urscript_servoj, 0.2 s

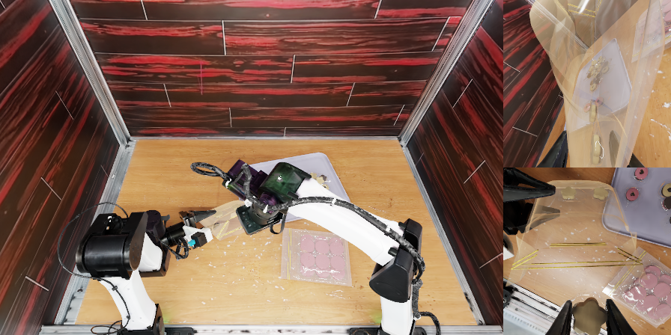R joints 57 111 116 -79 6 29, 237 45 220, 22 17 -96, 47 -88 -4, 29. L joints 2 105 17 75 63 61, 310 166 107, 48 -87 -10, -60 -25 -76, 36. Camera -126 52 899, 63 0 -78, 0 -100 0
servoj([0.9953, 1.9437, 2.0291, -1.3743, 0.1112, 0.5098]) # right
rq_move(171) # right
servoj([0.0362, 1.8287, 0.3047, 1.3112, 1.0966, 1.0703]) # left
rq_move(152) # left

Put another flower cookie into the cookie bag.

servoj([1.0025, 1.9417, 2.0456, -1.3357, 0.0936, 0.5041]) # right
rq_move(180) # right
rq_move(163) # left
